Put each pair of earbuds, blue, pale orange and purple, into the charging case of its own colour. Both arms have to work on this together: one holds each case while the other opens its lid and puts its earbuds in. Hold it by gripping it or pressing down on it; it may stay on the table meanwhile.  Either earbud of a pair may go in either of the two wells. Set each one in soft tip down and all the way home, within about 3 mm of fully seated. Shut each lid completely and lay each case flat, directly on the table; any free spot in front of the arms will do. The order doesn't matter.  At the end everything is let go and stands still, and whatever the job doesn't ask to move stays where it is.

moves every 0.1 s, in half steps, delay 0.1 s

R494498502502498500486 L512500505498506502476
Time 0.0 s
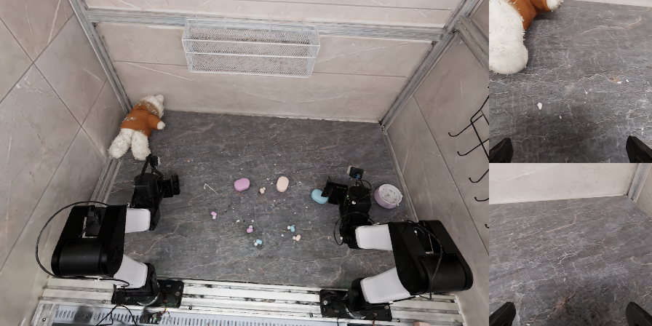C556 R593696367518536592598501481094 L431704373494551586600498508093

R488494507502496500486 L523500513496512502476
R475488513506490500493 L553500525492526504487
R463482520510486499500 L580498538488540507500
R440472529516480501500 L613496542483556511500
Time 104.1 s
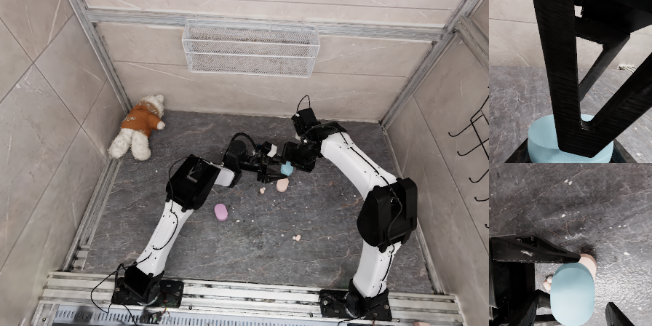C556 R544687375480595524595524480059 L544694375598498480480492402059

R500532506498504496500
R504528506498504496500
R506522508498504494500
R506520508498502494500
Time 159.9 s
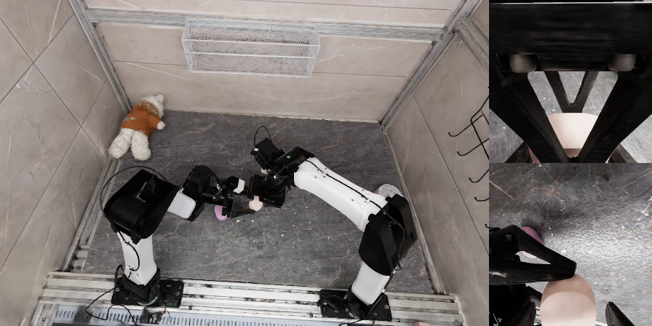C556 R515686339469595501594531486054 L514689339599510486486496401059

R500498502502500502487
R502498502500500500495
R502498500500500500495
R502498500500500500495
R502498500500500500505
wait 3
L500500500500500500521
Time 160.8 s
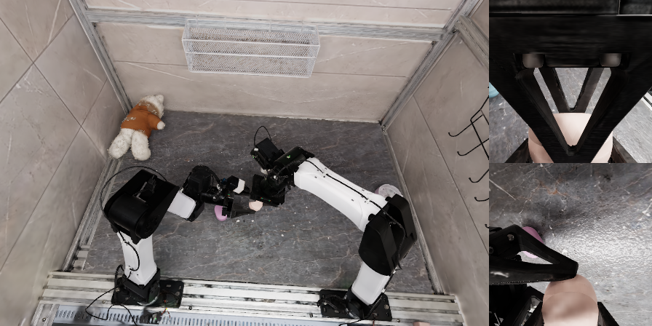C556 R515686339468595501594532486041 L514689339599510486486497401059

L500500500500500500521
L500500500500500500515
hold
hold
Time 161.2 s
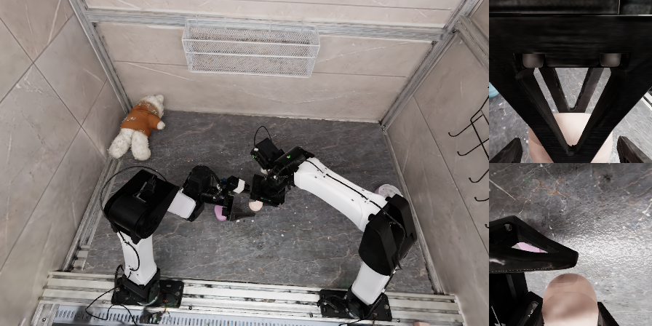C556 R515686339468595501594531486041 L514689339599510486486496401078

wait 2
L498500500
L494500500
R500500502 L492500500
R510514501500502494500 L488500501
R520526503499504488500 L482500503
R542554502499506474500 L478498503
R564580500496510462500 L476496501
R576598496493512454500 L474496499
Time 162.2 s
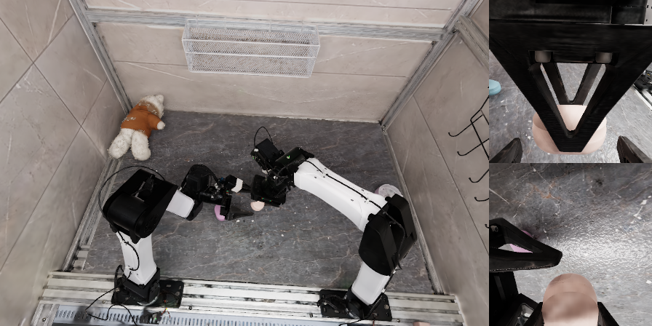C556 R517688340473596502595527485041 L512689340599510486487496401078

R578604498491512452500 L472496498
R568602498494510458500 L474500495
R558596497494510466500 L476500493
R542586498497508476500 L479502491
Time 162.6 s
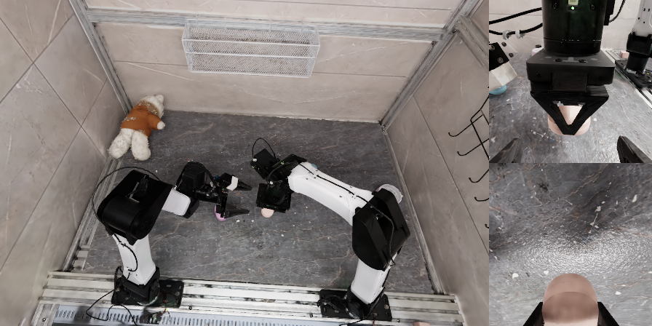C556 R526700339492600501598508482041 L509688342599510487487497401078

R526578501499506486500 L479502491
R516566503499506490500 L483504491
R512556501498506492500 L485504491
R510542501498504494500 L489504491
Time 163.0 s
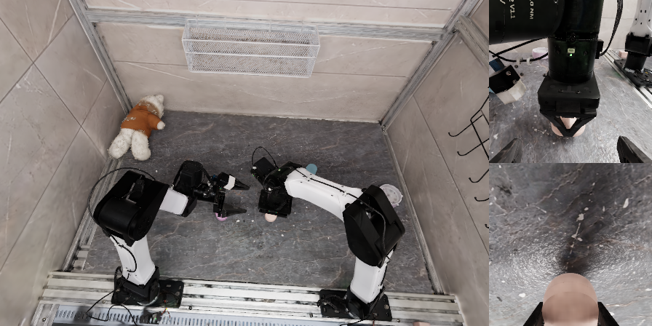C556 R529709339497600501598503481041 L507688342599510486487497401078

R512534499498504494500 L489504491
R514530495496504494500 L491502490
R514528495496504492500 L491502490
R516528493496504492500 L494502492
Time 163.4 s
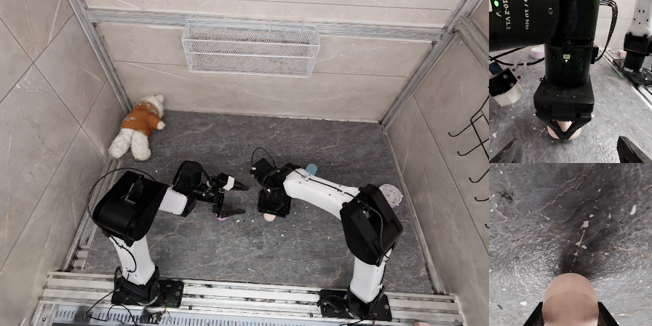C556 R529710340497600502598504481041 L507688341599510486486497401078

R516526493496504492500 L496502496
R514524493496504492500
R510516495496504494500
R504506498
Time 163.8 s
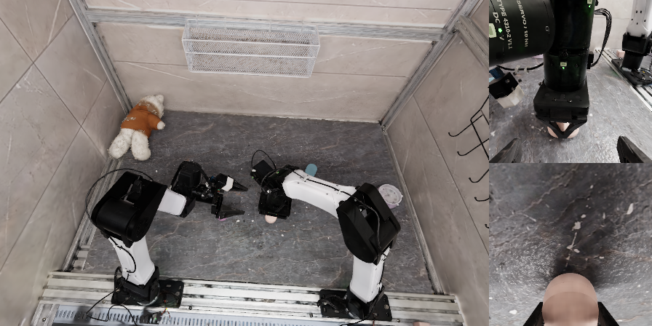C556 R530713339500600501598501480041 L506688341599510486486497401078

hold
hold
R502498500500500500517
R502498500500500500517
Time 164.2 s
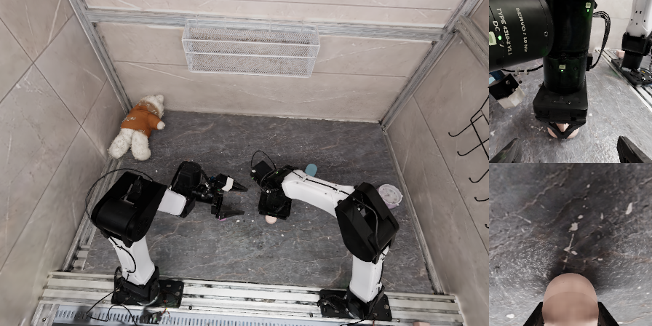C556 R530713339500600500598500479044 L506688340599510486486496401078

R502500498500500500512
R500500498
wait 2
R498488500
R498474500
R496444502
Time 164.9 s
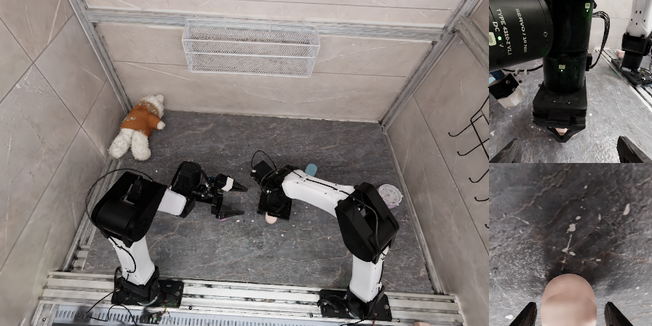C556 R531713339501600500598499479058 L506688340599510486486496401078

R492414506
R490394509
R496388502
R504402494
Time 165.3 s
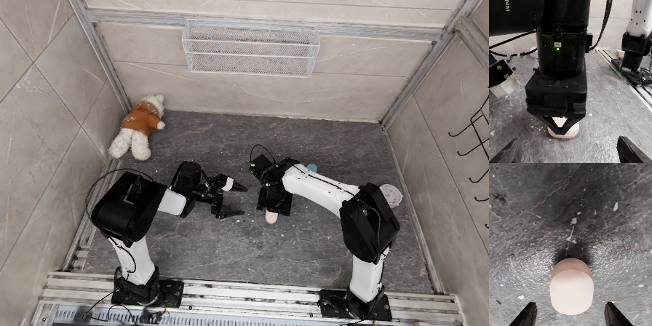C556 R530705340501600499598499479058 L506688340599510486486496401078

R506422492
R506448492
R502464496
R500468500
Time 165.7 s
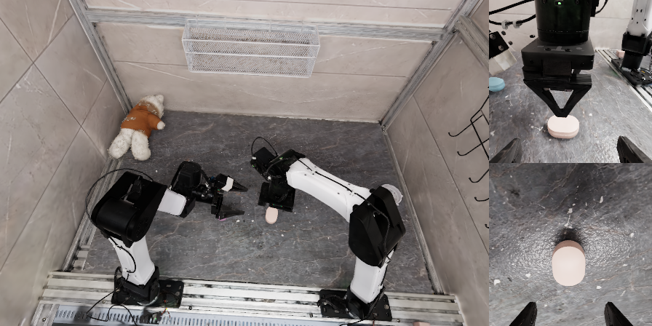C556 R531697339502600498598498479058 L506688340599510486486496401078

R496468504504500506500
R494470506506500506500
R492470508506498506500
R492472506506498506500
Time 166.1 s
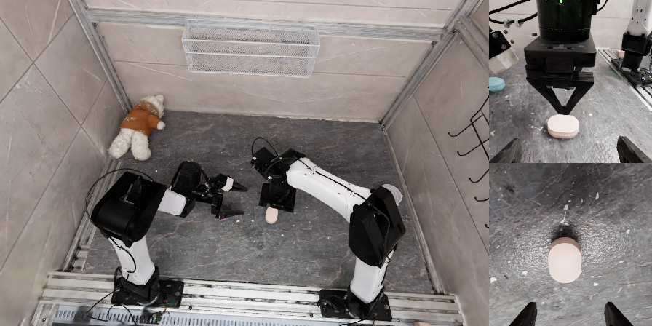C556 R531696339502600497598497479058 L506688340599510486486496401078

R496480504504500504500
R498492500
hold
hold
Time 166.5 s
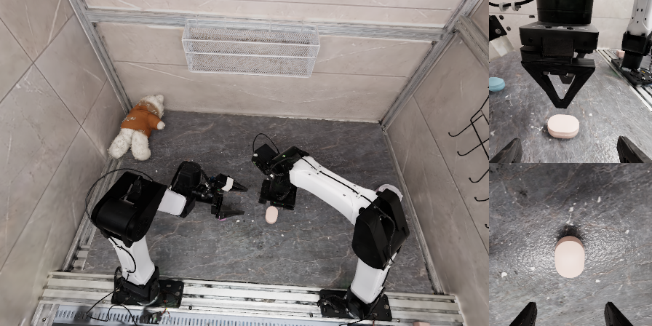C556 R530693339500600500598500479058 L506688340599510486486496401078

hold
hold
hold
hold
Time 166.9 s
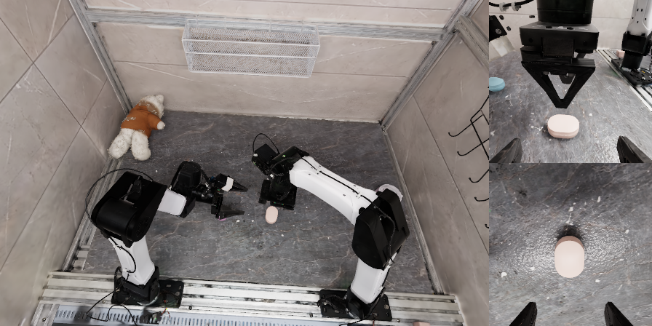C556 R531693339500600500598500479058 L506688340599510486486496401078

hold
hold
hold
hold
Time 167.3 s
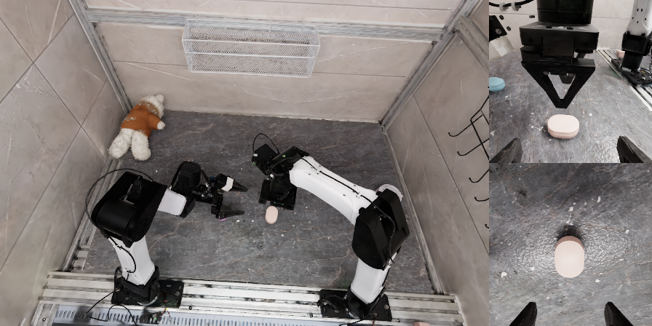C556 R531693339500600500598500479058 L506688340599510486486496401078

hold
hold
hold
hold
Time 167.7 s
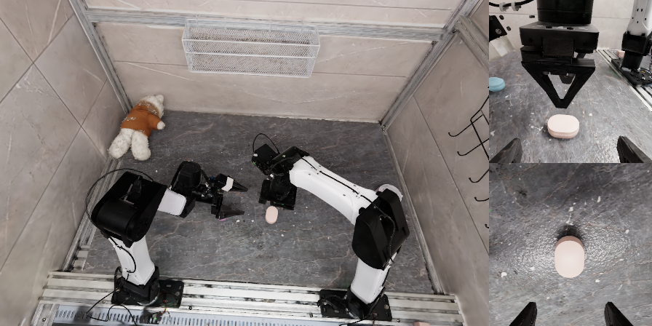C556 R531693339500600500598500479058 L506688340599510486486496401078

done
